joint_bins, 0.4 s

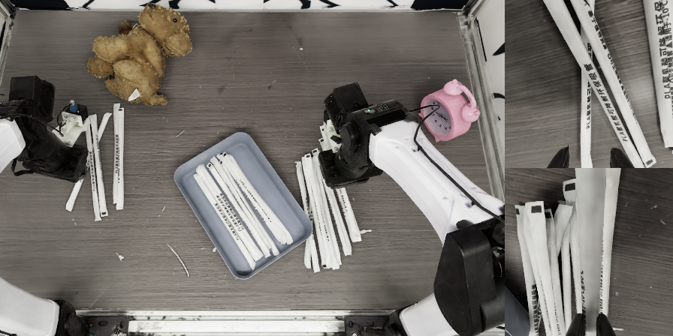R joints 19 100 71 -60 -1 6, 291 -205 73, -1 0 -100, 23 -97 -1, 7. L joints 6 102 68 -53 -1 19, 311 335 53, 0 2 -100, -24 -97 -2, 27. Camera 52 -29 843, 32 0 -95, 0 -100 0

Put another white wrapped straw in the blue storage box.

128 128 128 128 128 128 17 129 129 128 129 128 131 83
